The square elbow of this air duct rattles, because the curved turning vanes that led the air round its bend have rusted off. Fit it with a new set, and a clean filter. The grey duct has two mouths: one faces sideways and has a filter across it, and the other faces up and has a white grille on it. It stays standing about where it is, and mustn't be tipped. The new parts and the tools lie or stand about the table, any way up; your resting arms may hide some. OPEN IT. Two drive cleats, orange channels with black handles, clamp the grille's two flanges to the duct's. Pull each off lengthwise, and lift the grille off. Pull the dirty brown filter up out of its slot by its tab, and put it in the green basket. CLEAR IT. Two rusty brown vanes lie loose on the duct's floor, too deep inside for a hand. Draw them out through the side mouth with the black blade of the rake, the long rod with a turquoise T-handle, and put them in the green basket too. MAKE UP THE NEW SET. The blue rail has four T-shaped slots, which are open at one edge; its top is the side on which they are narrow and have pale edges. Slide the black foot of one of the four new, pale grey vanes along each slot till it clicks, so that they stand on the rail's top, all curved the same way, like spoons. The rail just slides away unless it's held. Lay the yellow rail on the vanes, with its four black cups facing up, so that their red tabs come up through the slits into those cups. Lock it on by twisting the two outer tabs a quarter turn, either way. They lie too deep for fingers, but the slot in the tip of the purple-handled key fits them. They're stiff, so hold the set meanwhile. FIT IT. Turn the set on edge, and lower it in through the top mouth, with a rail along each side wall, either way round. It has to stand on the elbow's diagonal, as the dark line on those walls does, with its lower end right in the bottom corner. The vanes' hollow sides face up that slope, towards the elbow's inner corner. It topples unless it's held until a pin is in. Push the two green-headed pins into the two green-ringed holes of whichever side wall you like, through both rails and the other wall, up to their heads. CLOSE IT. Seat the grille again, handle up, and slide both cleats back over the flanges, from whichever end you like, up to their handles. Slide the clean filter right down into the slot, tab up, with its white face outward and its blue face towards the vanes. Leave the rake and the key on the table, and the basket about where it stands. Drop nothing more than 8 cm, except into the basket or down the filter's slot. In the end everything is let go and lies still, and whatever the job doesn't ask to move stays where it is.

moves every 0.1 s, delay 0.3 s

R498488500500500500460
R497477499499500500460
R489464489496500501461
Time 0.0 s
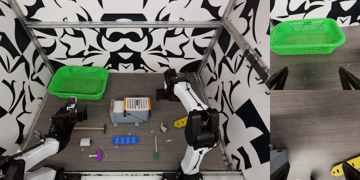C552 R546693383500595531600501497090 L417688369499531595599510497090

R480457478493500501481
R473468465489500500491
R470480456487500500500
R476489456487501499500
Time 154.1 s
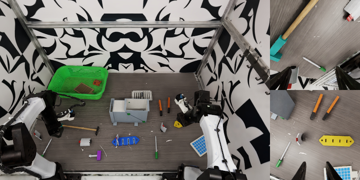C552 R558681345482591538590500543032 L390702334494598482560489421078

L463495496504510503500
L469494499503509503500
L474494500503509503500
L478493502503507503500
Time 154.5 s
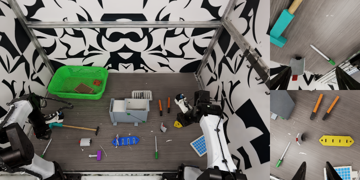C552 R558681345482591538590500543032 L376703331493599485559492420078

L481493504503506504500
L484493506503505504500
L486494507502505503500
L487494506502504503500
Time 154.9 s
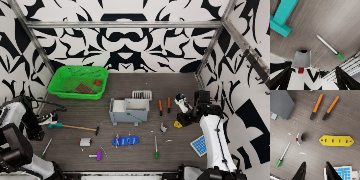C552 R558681345482591538590500543032 L369702330491599488555495417078

L487495506501503503500
L488495505501503503500
L489495505501503502500
L492495503501502502500
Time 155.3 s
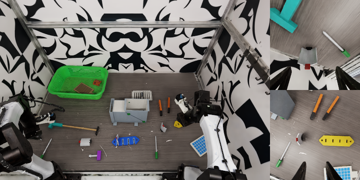C552 R558681345482591538590500543032 L365702332488599490553498415078

L494495502
L496495501
L496495501
L496495501
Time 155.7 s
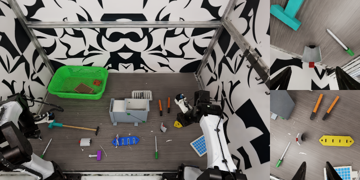C552 R558681345482591538590500543032 L363702333487599491552499415078

L496495501
L497496500
L498498499
hold
hold
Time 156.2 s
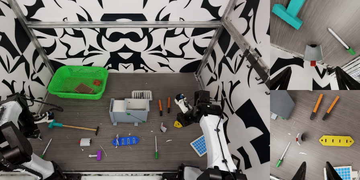C552 R558681345482591538590500543032 L362701334486599492552500414078

hold
hold
L500506499
L499514499
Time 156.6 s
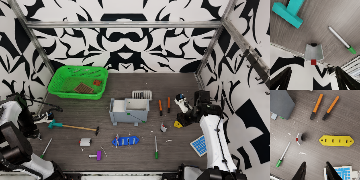C552 R558681345482591538590500543032 L362701334486599492551500414078

L499514499
L500519497
L501520497
L501521497
L501519498
L501517498
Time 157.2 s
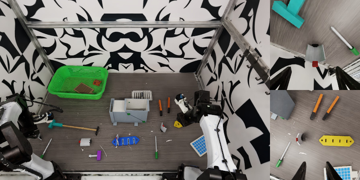C552 R558681345482591538590500543032 L361703334485599493551502414078

L501517497
L501517497
L501518496
L502516497
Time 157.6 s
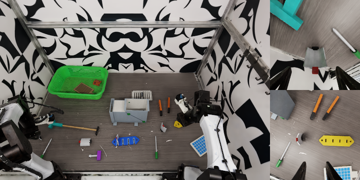C552 R558681345482591538590500543032 L361706334485599493551502414078

L502513496
L503511497
L503510496
L503510496
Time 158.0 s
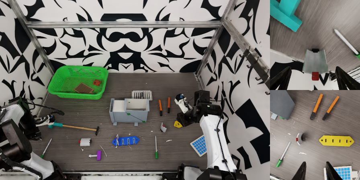C552 R558681345482591538590500543032 L360709334485599493551502414078

L504509495
L504509495
L503508496
L502504498
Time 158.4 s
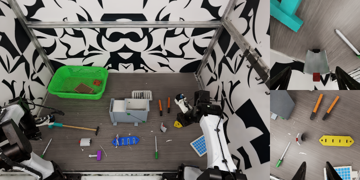C552 R558681345482591538590500543032 L360709334484599493551502414078

L501502500
hold
hold
hold
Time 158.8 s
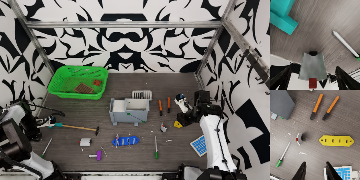C552 R558681345482591538590500543032 L361711333485599492551500414078

hold
L500499500500500500460
L500499500500500500460
L500499500500500500460
L500499500500500500460
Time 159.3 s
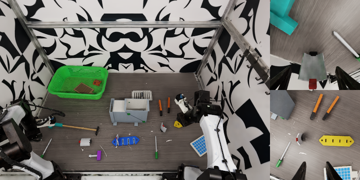C552 R558681345482591538590500543032 L361711333485599492551500414060

L500499500500500500460
L500499500500500500460
hold
hold
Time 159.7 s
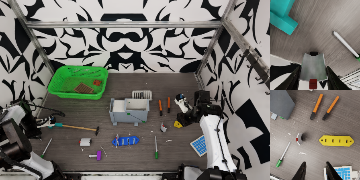C552 R558681345482591538590500543032 L361711333485599492551500414044

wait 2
L509492507502499499490
L519484513504499497490
L530476516505496494490
L538470519506494492490
L541468516507492491490
L545471510505490490490
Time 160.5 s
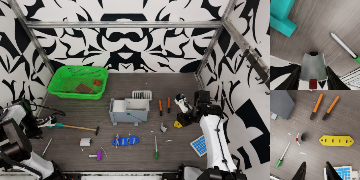C552 R558681345482591538590500543032 L363710333487599491551499414044

L548474504503488489490
L550475502501487489490
L551476501500487490490
L551477500499487491490
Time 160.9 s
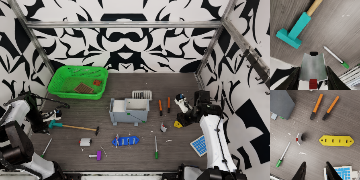C552 R558681345482591538590500543032 L374703338494600494555499417044

L550478499499487491490
L550478499498488493490
L550478500498490494490
L550478501498491496490
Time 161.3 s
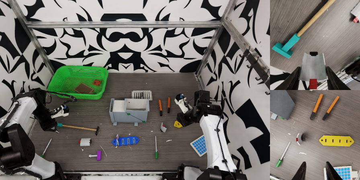C552 R558681345482591538590500543032 L391698338504600491563491423044

L549479502499494497490
L549480503499496498490
L548482503500497499490
L547484504500499500490
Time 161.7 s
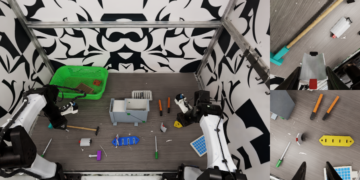C552 R558681345482591538590500543032 L405693339506599489565487425044

L547488504500501501490
L546489505500502501490
L546490505502504502490
L545490505503505502490
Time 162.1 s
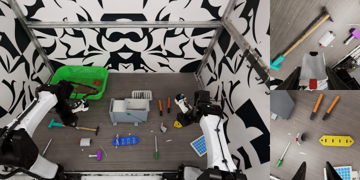C552 R558681345482591538590500543032 L420689340505599490562489423044

L544491504504506503490
L544492503504506503490
L544494502505507503490
L543495501505508503490
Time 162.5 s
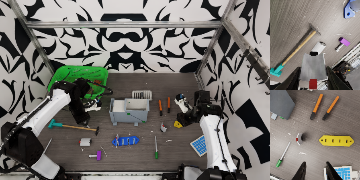C552 R558681345482591538590500543032 L436686341503600491555491417044

L543496499506508502490
L544497498506508502490
L544498497506509502490
L545501496507509501490
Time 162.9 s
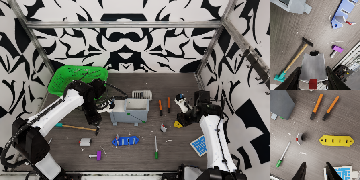C552 R558681345482591538590500543032 L450685340500600495545495411044

L544503494507509501490
L544504493507509501490
L545507493507509500490
L544511491506509500490
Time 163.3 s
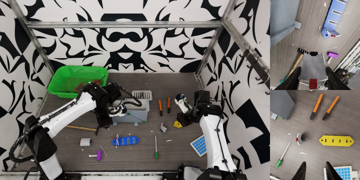C552 R558681345482591538590500543032 L462686337498600498535499406044

L542513488505509500490
L538518486504508501490
L535522484504508502490
L531525484503507502490
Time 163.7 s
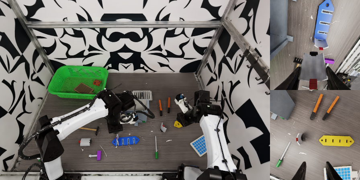C552 R558681345482591538590500543032 L474689332495600501523502403044

L522528485502505503490
L512529488500502503490
L505527490500501504490
L503524492499500504490
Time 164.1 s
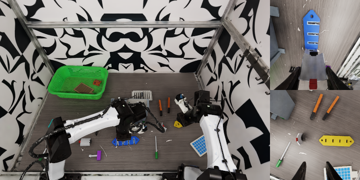C552 R558681345482591538590500543032 L484696325492600502512503401044

L505520492
L505515494
L503513494500500501490
L502512495500500502490
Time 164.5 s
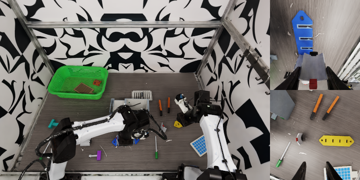C552 R558681345482591538590500543032 L485704321487599500510501401044

L500513495
L500514494499500502490
L499514494499500502490
L501513494499500502490
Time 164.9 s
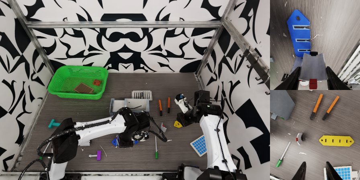C552 R558681345482591538590500543032 L484706320486599500510501400044

L502511495
L503509495
L503507496
L502506496
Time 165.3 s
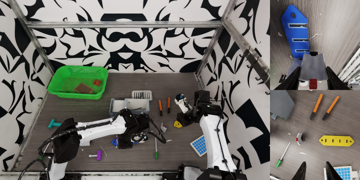C552 R558681345482591538590500543032 L483708320484599499510500400044

L502506496
L502506496
L502505497
L502503498
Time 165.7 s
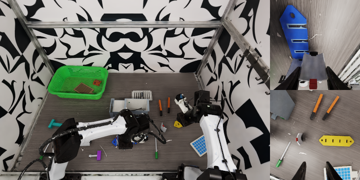C552 R558681345482591538590500543032 L483709319484599499510500400044

hold
hold
hold
hold
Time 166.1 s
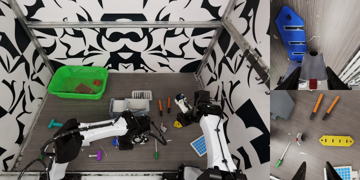C552 R558681345482591538590500543032 L484710318483599498510500400044

L499502502
L498505503500499501490
L498505505
L498505507
L498503508
L498501510
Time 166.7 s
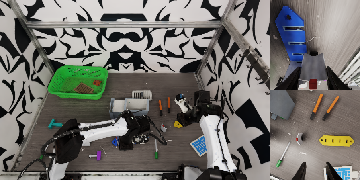C552 R558681345482591538590500543032 L484711318483599498510500400044

L498501512
L498501515
L497500517
L498500518
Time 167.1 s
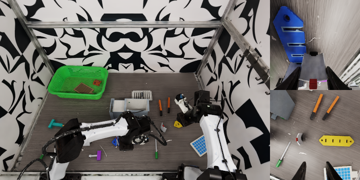C552 R558681345482591538590500543032 L484711319483598498510499401044

L498501515
L499501513
L499501511
L499500511
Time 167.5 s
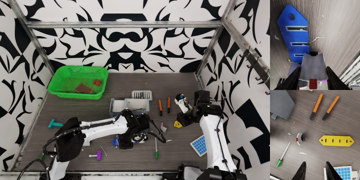C552 R558681345482591538590500543032 L483711321483598497511499401044

L499500511
L499501511
L499501510
L500501507
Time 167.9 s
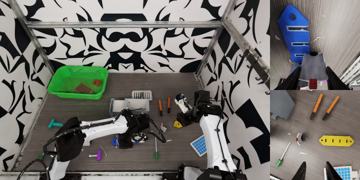C552 R558681345482591538590500543032 L483711321483598497511499401044

L500501504
L500501503
L501501503
L501501502
